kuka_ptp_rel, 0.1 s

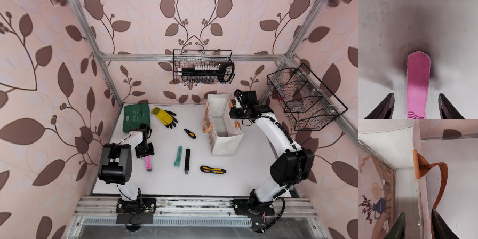R joints 9 96 92 -46 1 9, 449 -240 227, 63 8 -77, 2 -100 -9, 32. L joints -4 96 57 -52 0 -20, 271 288 25, -3 0 -100, 28 -96 -1, 59. Camera -127 76 891, 62 1 -78, 1 -100 -1

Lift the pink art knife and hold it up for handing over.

L: PTP_REL {A1 0.02, A2 0.37, A3 -0.34, A4 0.72, A5 0.00, A6 0.02}
L: GRIP(58.9)
